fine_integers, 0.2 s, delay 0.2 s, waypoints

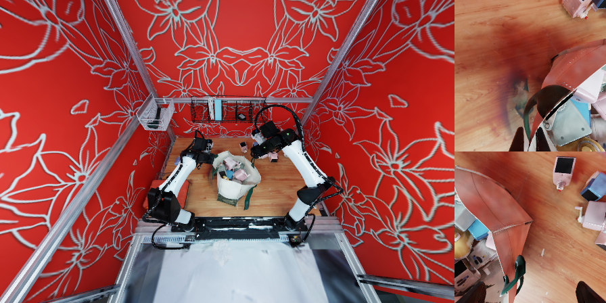R 334 -108 294, 40 23 -89, 51 -86 0, 80. L 354 180 198, 51 -29 -81, -32 -94 13, 10. Camera -149 80 879, 64 -1 -77, -1 -100 1
33384,-10831,29388,-28316,-7774,-6945,8048,35419,17991,19822,27637,-3942,8440,1010

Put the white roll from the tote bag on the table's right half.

23317,-6303,30575,-26797,-11419,-5904,8074,35420,18067,19782,27550,-4014,8368,0
